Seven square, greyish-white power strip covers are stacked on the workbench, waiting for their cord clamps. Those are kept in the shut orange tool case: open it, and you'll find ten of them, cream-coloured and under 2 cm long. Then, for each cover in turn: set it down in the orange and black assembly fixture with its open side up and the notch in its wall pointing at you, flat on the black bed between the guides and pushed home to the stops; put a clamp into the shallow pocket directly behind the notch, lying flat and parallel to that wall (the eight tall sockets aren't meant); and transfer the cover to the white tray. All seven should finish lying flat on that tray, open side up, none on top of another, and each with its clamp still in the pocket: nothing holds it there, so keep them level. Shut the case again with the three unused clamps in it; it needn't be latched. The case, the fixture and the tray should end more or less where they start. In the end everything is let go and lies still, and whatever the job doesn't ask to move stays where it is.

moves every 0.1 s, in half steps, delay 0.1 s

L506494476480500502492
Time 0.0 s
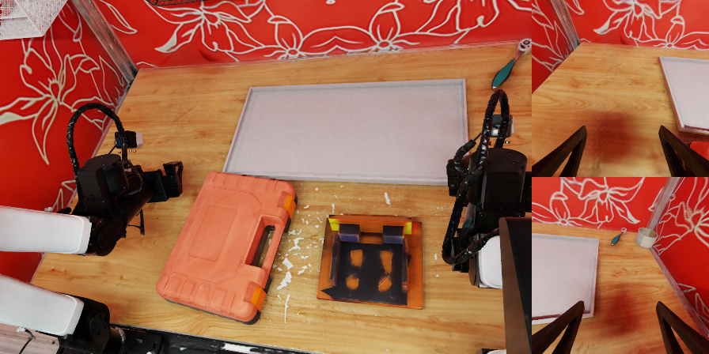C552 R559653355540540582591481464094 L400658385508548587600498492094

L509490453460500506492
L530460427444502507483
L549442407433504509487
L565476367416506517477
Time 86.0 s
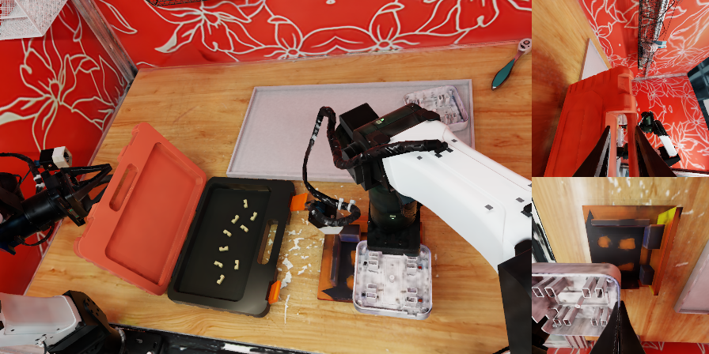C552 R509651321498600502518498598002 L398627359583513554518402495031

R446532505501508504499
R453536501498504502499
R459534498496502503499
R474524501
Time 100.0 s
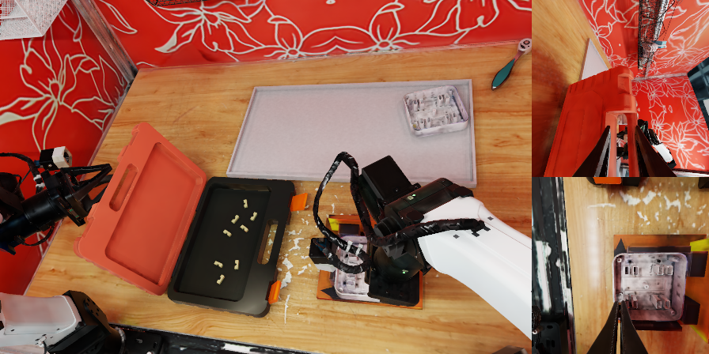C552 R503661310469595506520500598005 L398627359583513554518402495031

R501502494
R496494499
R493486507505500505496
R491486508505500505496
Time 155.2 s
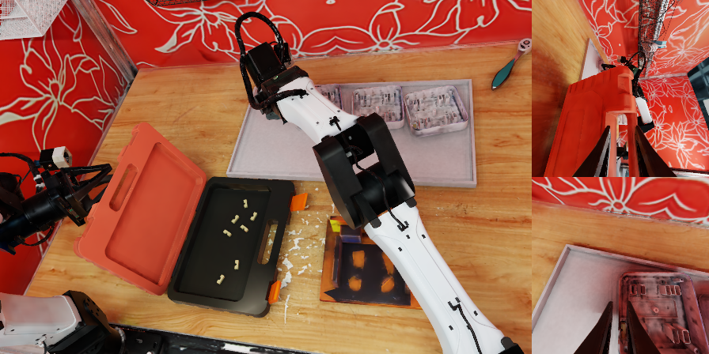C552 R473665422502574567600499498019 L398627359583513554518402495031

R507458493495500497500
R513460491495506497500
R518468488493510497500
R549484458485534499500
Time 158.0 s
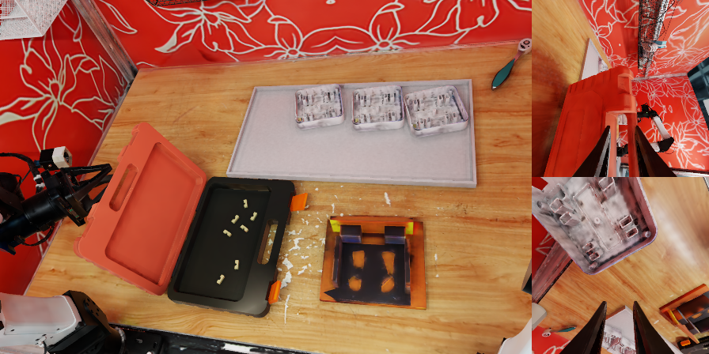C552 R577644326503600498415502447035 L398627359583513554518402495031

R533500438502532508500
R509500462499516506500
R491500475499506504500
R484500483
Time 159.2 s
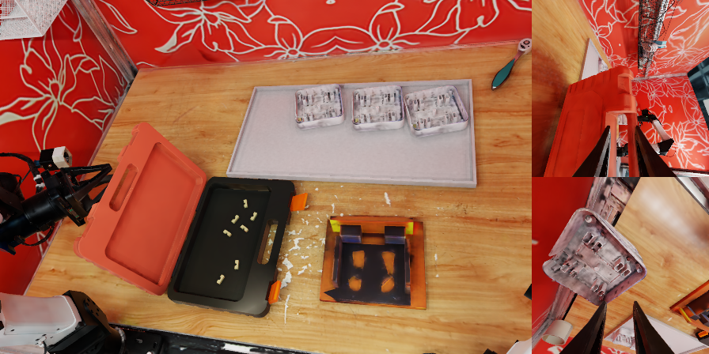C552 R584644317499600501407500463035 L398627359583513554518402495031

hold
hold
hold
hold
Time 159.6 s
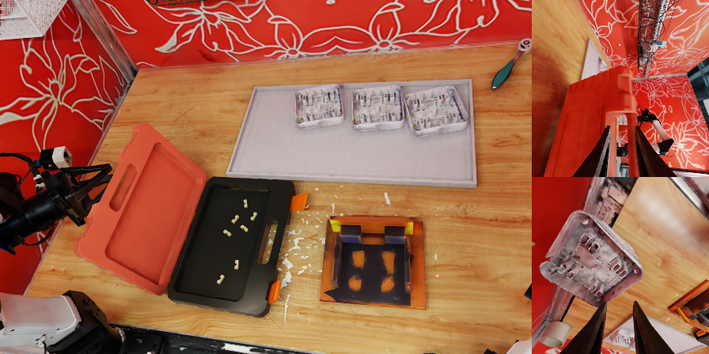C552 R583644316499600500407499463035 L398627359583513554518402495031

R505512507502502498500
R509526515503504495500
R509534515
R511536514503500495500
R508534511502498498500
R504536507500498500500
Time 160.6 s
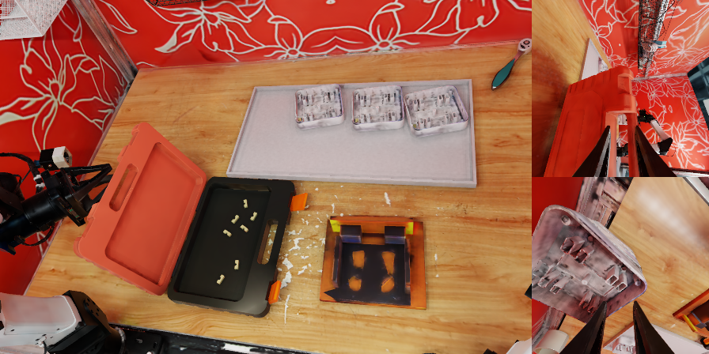C552 R583650316499600500406499465035 L398627359583513554518402495031

R504512509
R504512509
R504512507
R503508505
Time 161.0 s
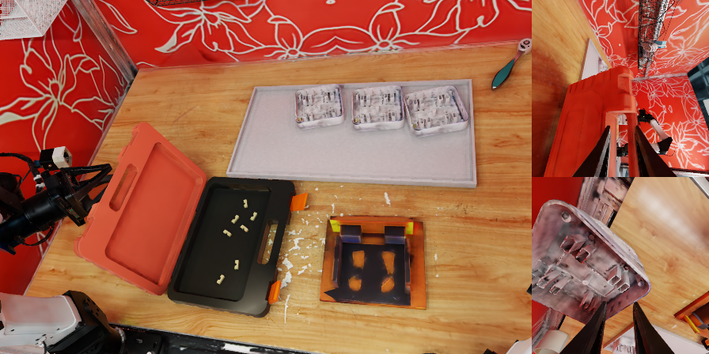C552 R583651316499600500406499465035 L398627359583513554518402495031

hold
hold
hold
hold
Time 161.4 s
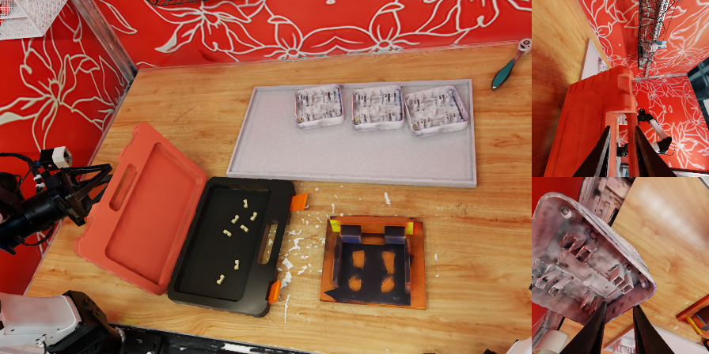C552 R584652317499600500406499465035 L398627359583513554518402495031

hold
R498500498500500500488
R498500498500500500488
R500500498500500500482
R502500500500500500487
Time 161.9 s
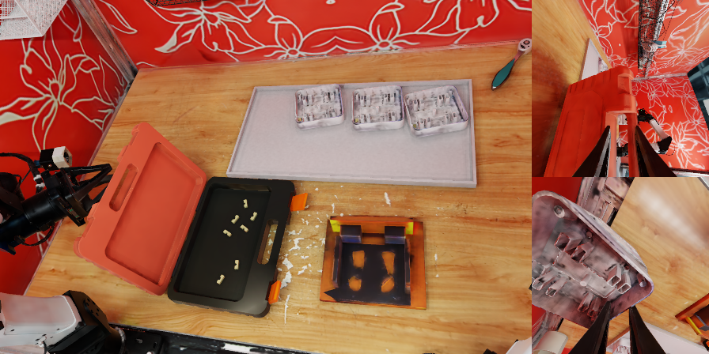C552 R583652317499600500406499465022 L398627359583513554518402495031

R500500500500500500481
R498500498500500500487
hold
R498500498
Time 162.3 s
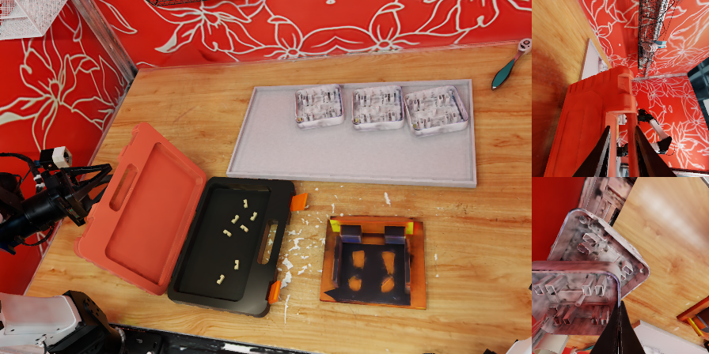C552 R584652317500600500407500464002 L398627359583513554518402495031

R497500496
R498500498
R496500499
R498500498
R497500496
R495500497
R494486491499488504499
R493474483497474505499
R487464476497442505499
R485454474498416502499
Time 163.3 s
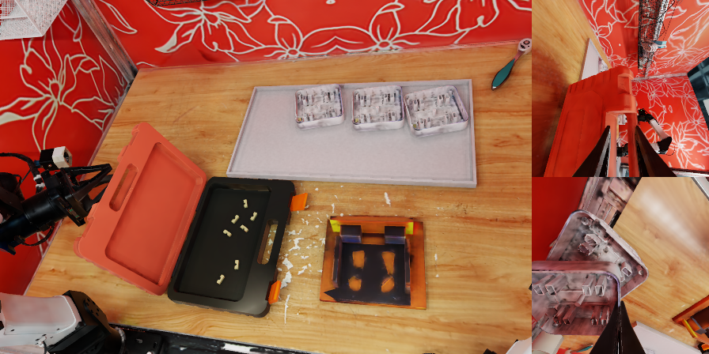C552 R583652316499600498410498457002 L398627359583513554518402495031

R472456473504390499499
R462460473505372497499
R450472473505360497499
R444484476502356498499
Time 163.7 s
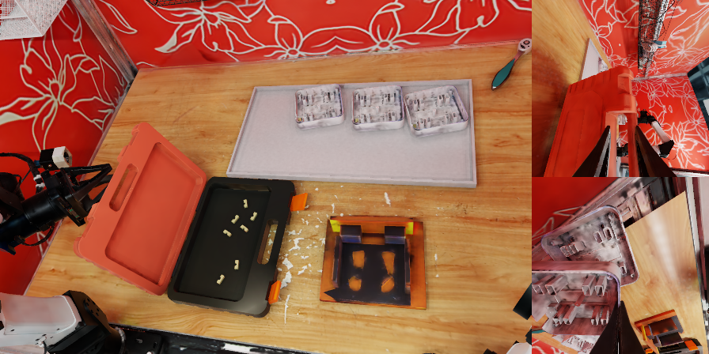C552 R579647312499600498442498419002 L398627359583513554518402495031

R445490489502352498499
R451488498504352497499
R453488511505354497499
R453488520505354497499
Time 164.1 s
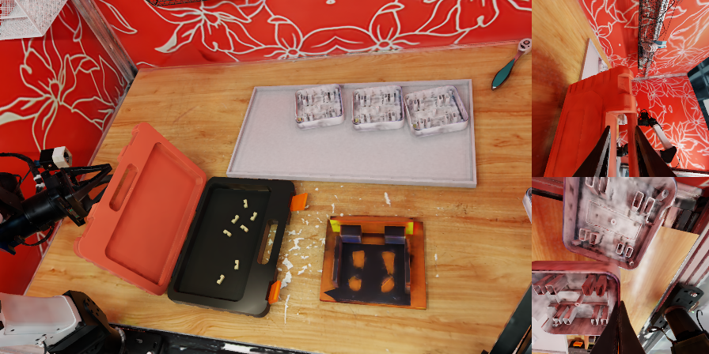C552 R570647310500600498510498400002 L398627359583513554518402495031

R447492523507354496499
R445496523507354496499
R441498522509356496499
R438500527512358498499
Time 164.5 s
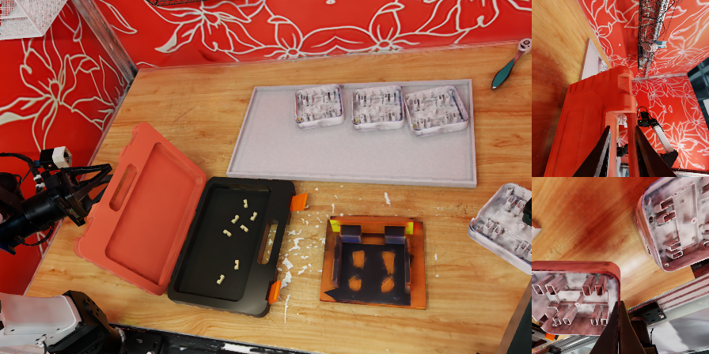C552 R561648312501600499574499432002 L398627359583513554518402495031

R427502531512360500499
R421502536512360500499
R408502539513360502499
R399502536513362504499
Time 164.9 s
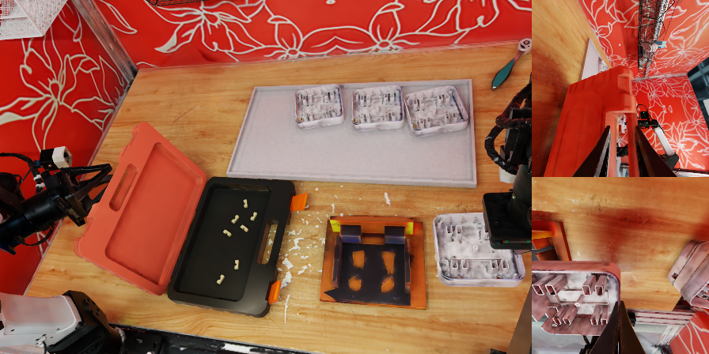C552 R549650315501600499600499499002 L398627359583513554518402495031

R386502533513364506499
R378504530512366508499
R370504524510370510499
R367508518506376511499
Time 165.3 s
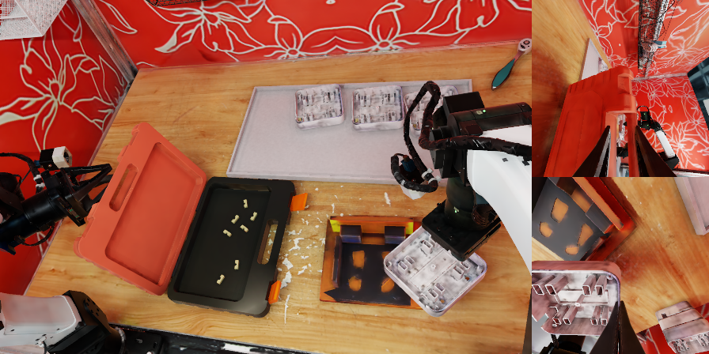C552 R531651319500600502575498566002 L398627359583513554518402495031

R383508515506394509499
R399504514506412511499
R420498520508444511499
R433496521508468511499
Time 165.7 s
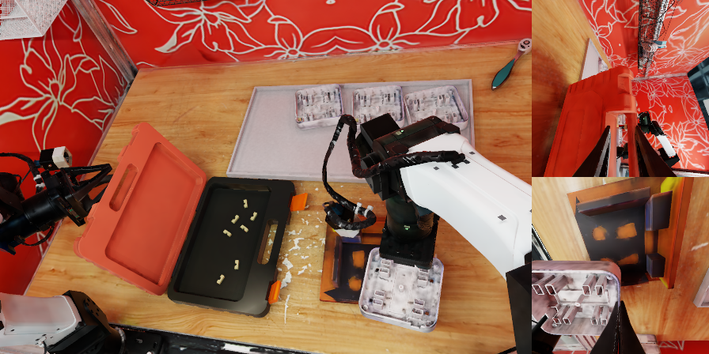C552 R514655318499600499528501596002 L398627359583513554518402495031

R437502521508486511499
R438508518506496511499
R443510511504500511499
R450512506502500510499
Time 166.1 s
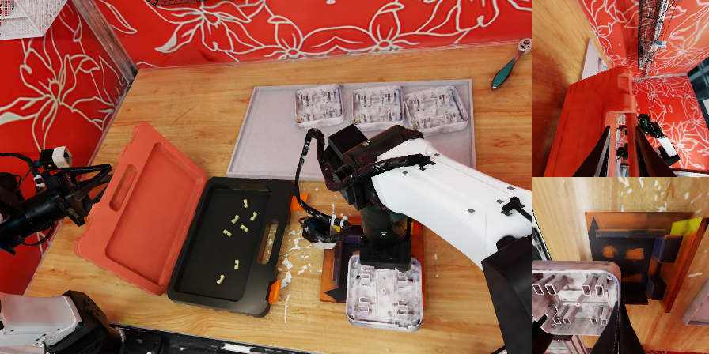C552 R507657319499600500516500599002 L398627359583513554518402495031

R462506505502502510499
R474502503502504508499
R482498503500506508499
R484496503500504508499
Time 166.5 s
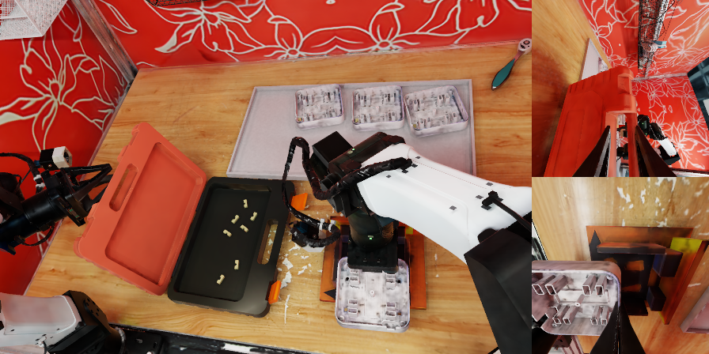C552 R503659320498600501515499599002 L398627359583513554518402495031

R486496501500504508499
R486496501500504508499
R488496502500502508499
R490496502
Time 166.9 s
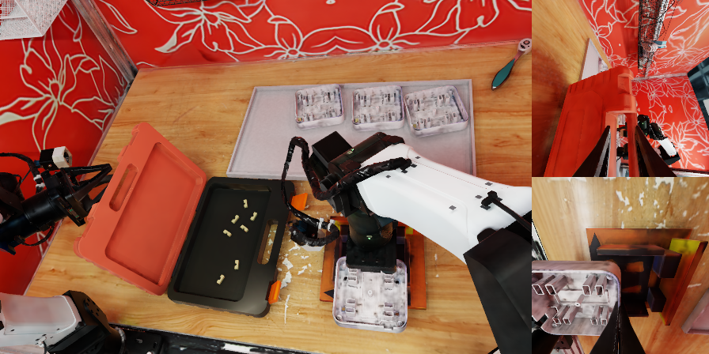C552 R502659320497600501517499599002 L398627359583513554518402495031

R492496502
R496496503
R498496502
R500498502
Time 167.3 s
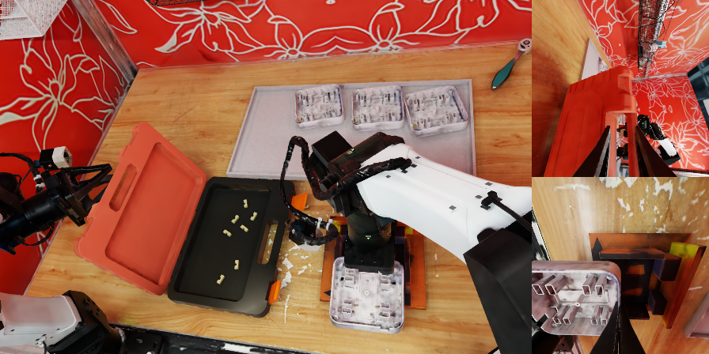C552 R501659319495600500517500599002 L398627359583513554518402495031

R501498504
R501498504
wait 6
R498504502502498500499
R497510505504498501499
R504512499
R513514495502498498499
R522514487498498492499
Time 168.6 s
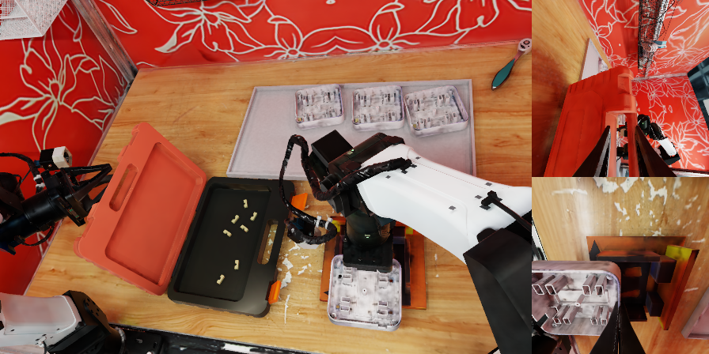C552 R500659321493600502517499599002 L398627359583513554518402495031

R526512487498498488499
R526510489498500488499
R524510489498500490499
R520510488498500490499
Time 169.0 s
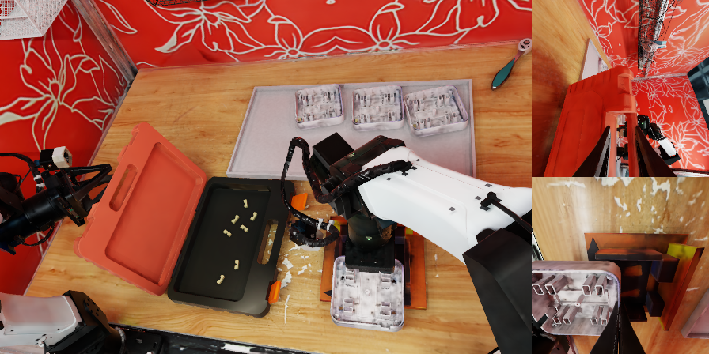C552 R501660320495600503516498599002 L398627359583513554518402495031

R518512488498500490499
R516514491498500490499
R515516491498502490499
R511522492496500493499
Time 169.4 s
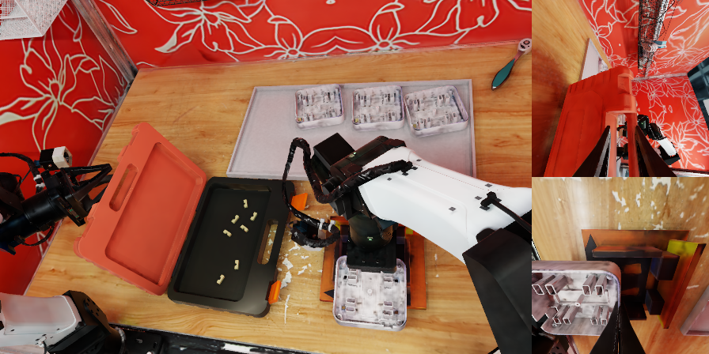C552 R502660321497600503516497599002 L398627359583513554518402495031

R508528490496500493499
R505532493495500495499
R502532498495498495499
R504530509495498495499
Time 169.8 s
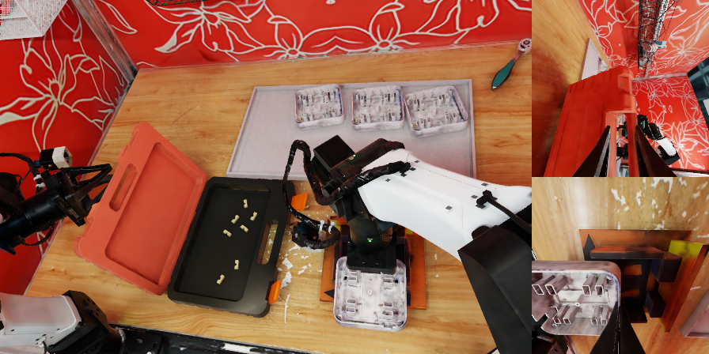C552 R502661321497600503516497599002 L398627359583513554518402495031

R506528519495498495499
R511522533495498495499
R514514548
R513508557501498496499
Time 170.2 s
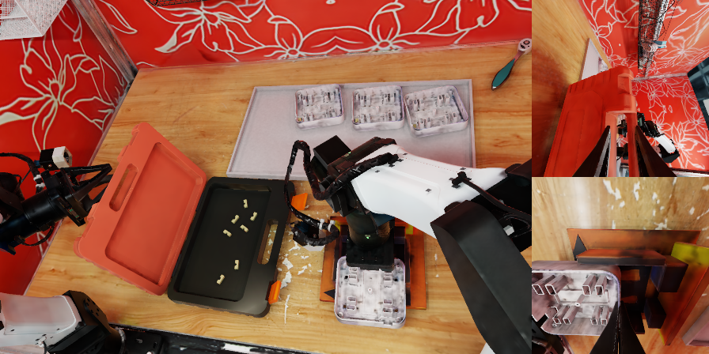C552 R502665324499600501516500599002 L398627359583513554518402495031

R513508555
R511510543503496495499
R511512535
R508512519500498498499
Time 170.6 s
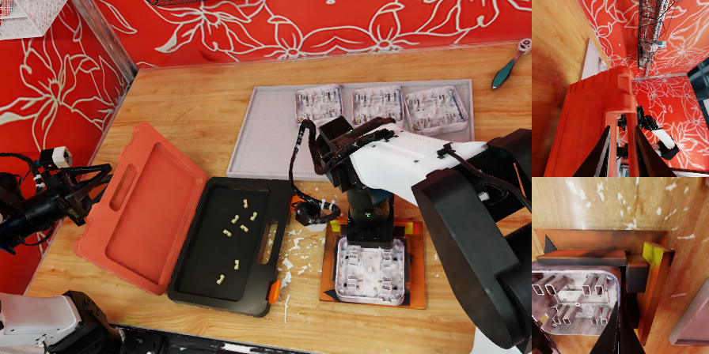C552 R504665332499600502516498599002 L398627359583513554518402495031

R505512507
R504514499496500499499
R505514497
R505514497
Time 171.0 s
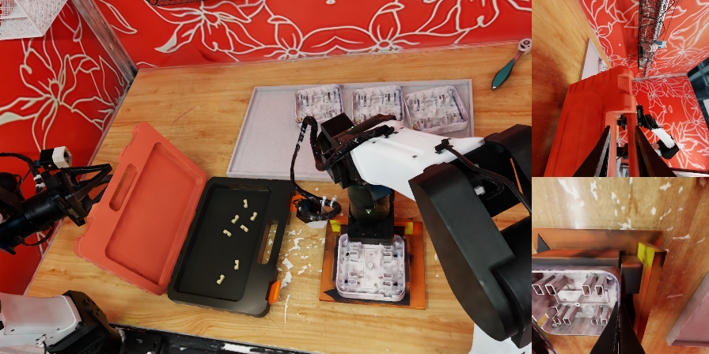C552 R504665333499600502516498599002 L398627359583513554518402495031

R505514497
R505514497
R505514497
R505514497
R504510497
R503506495
R504504497
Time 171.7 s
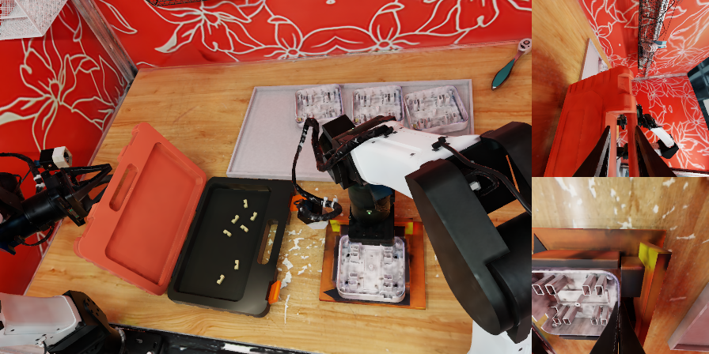C552 R504667333498600501516499599002 L398627359583513554518402495031

R504502497
R504500497
R504500497
R504500497
R504500497
R502504500
R500506502
R500508500500500498514
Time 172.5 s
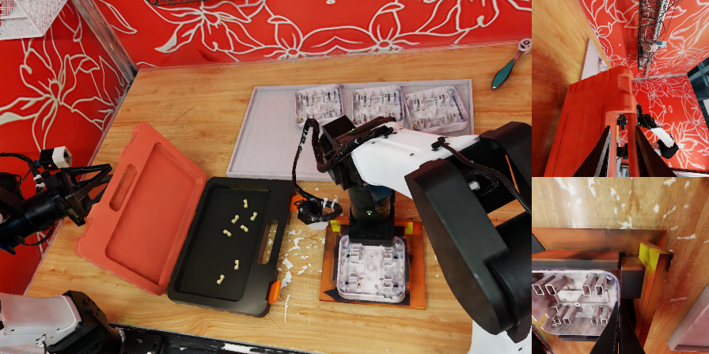C552 R504667333498600501516499599002 L398627359583513554518402495031

R499506496498502498513
R500504488498500498518
R498500482496500499508
R500494482
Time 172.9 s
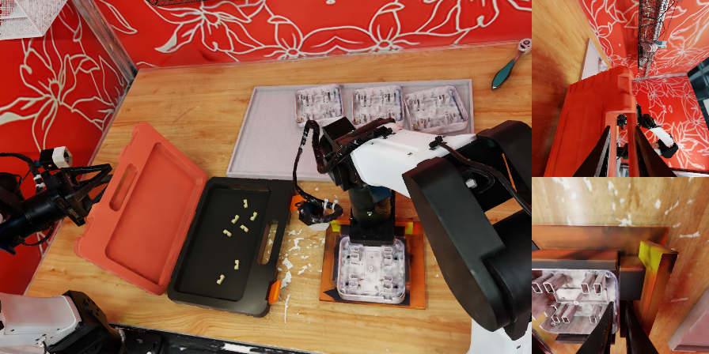C552 R505668333500600501516499599019 L398627359583513554518402495031

R499482486
R499470484496502501500
R498456482494504501500
R487436486496510503500
R475418495499516506500
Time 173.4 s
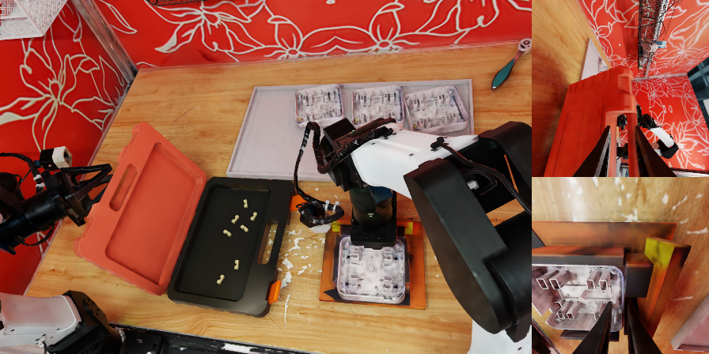C552 R505667332501600499516501599021 L398627359583513554518402495031

R424420519507530517500
R382428534511540524500
R345454539512548530500
R331480542508552531500
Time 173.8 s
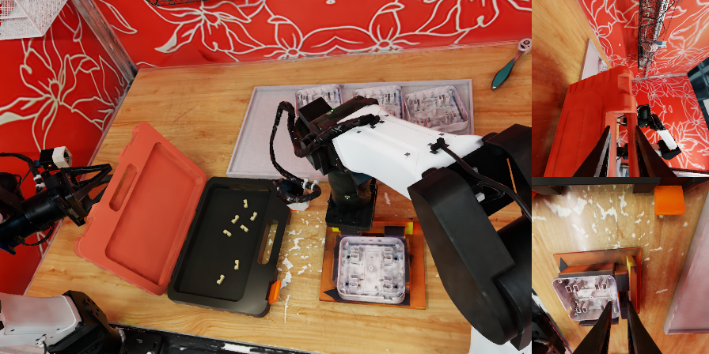C552 R494656337495600506527496596021 L398627359583513554518402495031

R329500542506554529500
R325500553508554531500
R334500555512552532500
R345500553514548532500
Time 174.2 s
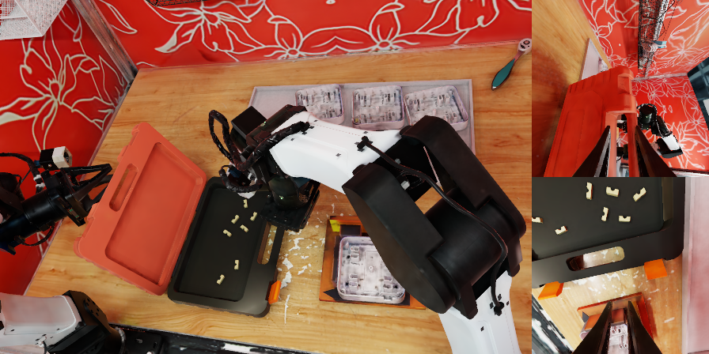C552 R469658342487599511547497588021 L398627359583513554518402495031

R368514544514542528500
R382526542515536526500
R410526530512526518500
R429520522509518515500
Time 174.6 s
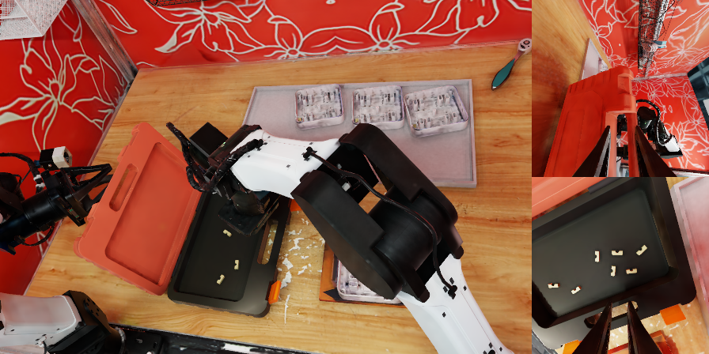C552 R451664347480596517562498579021 L398627359583513554518402495031

R449500518507512513500
R463486518509508513500
R471480516508506511500
R472482514508502509500
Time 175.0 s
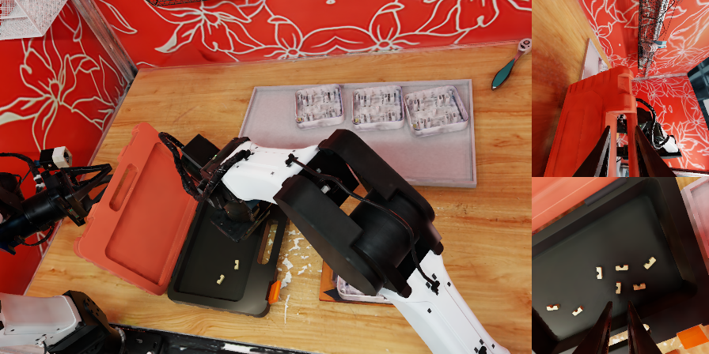C552 R447668347479596519566499575021 L398627359583513554518402495031

R474482511506502509500
R473482509506502509500
R479486508505500507500
R486494503
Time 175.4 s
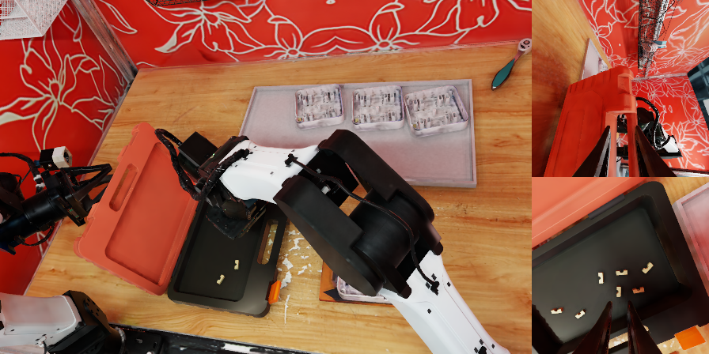C552 R445666349477595521567499574021 L398627359583513554518402495031

R494498501
hold
hold
hold
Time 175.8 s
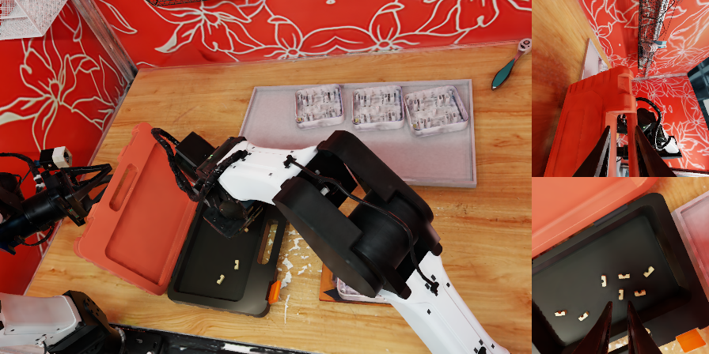C552 R443665349476594522567499574021 L398627359583513554518402495031

hold
R500512502500504502500
R499526504503508504500
R502534502500506502500
R507544495
R511542492
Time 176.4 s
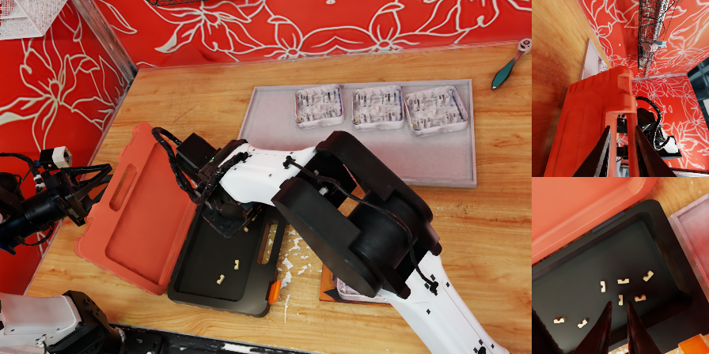C552 R442667350474593525568500573021 L398627359583513554518402495031

R511536492
R511532492497500496500
R512528489497500495500
R512524489497500495500
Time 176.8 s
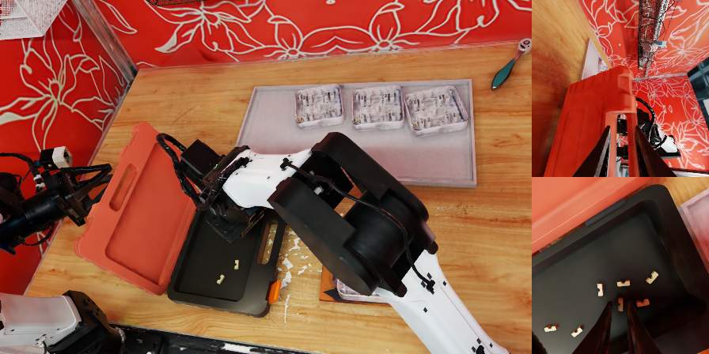C552 R443670350474593525569500573021 L398627359583513554518402495031

R512522489497500495500
R512520489497500495500
R512520489495500495500
R512518489495500495500
R512518489495500495500
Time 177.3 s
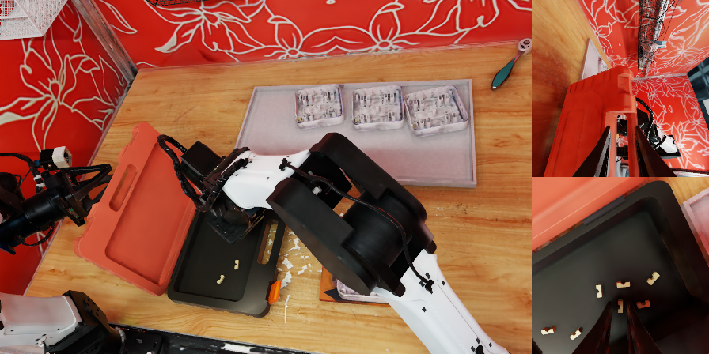C552 R443671350475594525569500573021 L398627359583513554518402495031

R512516489
R509512492
R505506495
R504502497
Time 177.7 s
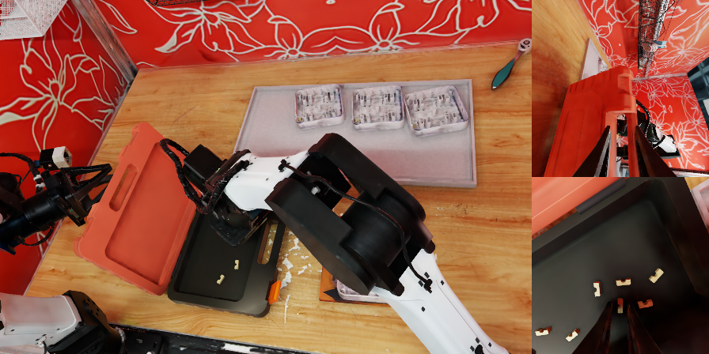C552 R444673349476594523569500573021 L398627359583513554518402495031

R504502497
R504502497
R504502497
R504502497
R504502497
R504502497
R504502497
R504502497
R504502497
R504502497
R504502497
R504502497
R504502497
R504502497
hold
R502500498500500500488
R502500500500500500488
R502500500500500500485
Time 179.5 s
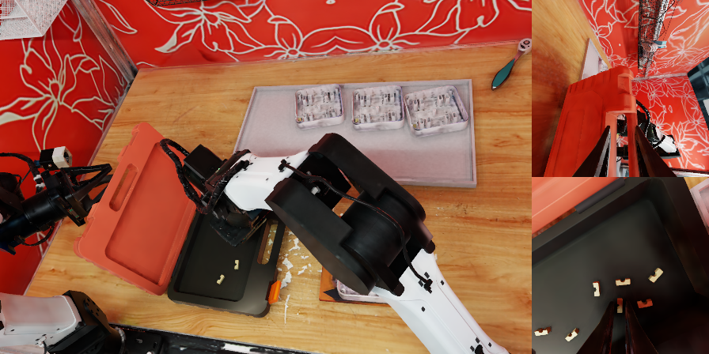C552 R444673349476594523569499573013 L398627359583513554518402495031

R502500500500500500491
R503502495500498498500
R505504493
R512484487497494496500
R517462480495490497496
R538428468498478498496
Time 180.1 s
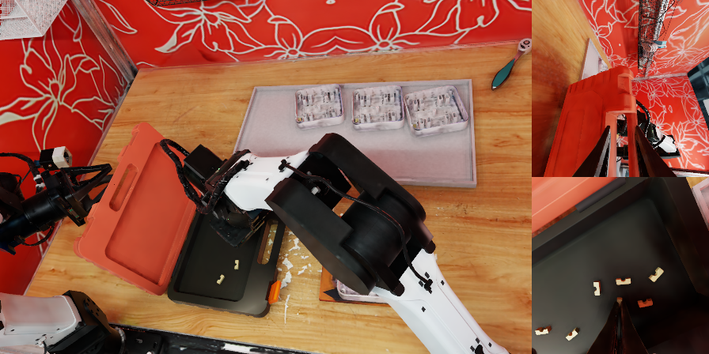C552 R444673349477595523568499573005 L398627359583513554518402495031

R559398456500470502496
R580392441506460509496
R600398439511456514496
R622432425509452513496
